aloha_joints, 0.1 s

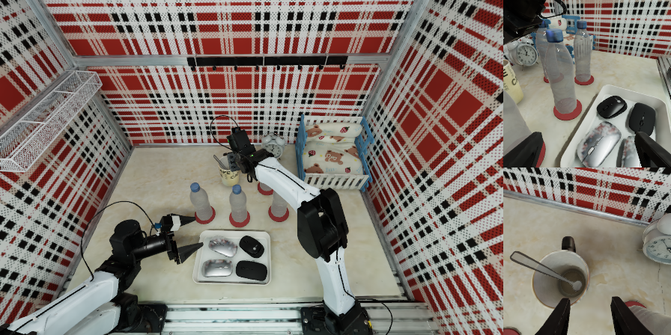R joints 35 123 108 -30 13 11, 504 -1 180, 70 21 -68, 30 -96 1, 37. L joints -11 55 6 31 54 14, 215 125 151, 41 -90 -18, -91 -41 0, 85. Camera -49 -60 796, 64 1 -77, 1 -100 0
[-0.184, 0.953, 0.113, 0.548, 0.940, 0.238, 0.99, 0.615, 2.145, 1.892, -0.517, 0.226, 0.194, 0.43]

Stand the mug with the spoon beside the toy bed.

[-0.184, 0.953, 0.113, 0.548, 0.940, 0.238, 1.00, 0.616, 2.154, 1.902, -0.473, 0.248, 0.200, 0.42]
